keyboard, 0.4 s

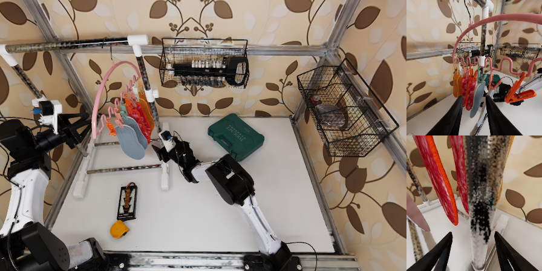R -199 775 598, -72 9 68, 69 0 73, 70. L -371 493 473, 71 1 70, 70 -1 -71, 40. Camera 887, 0 77 64, 100 0 0

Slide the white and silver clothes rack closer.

R> f1
